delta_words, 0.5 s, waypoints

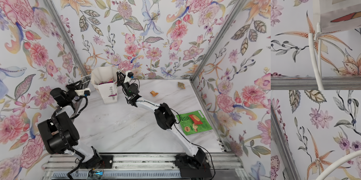R -124 508 587, -49 -46 74, 67 34 66, 19. L -400 538 516, 25 1 97, 0 100 -1, 20. Camera 799, 0 77 64, 100 0 0

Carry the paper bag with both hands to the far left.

R right 1 up 7 near 3 tipaway 1 tipleft 1 open 25 L right 2 cw 1 open 24
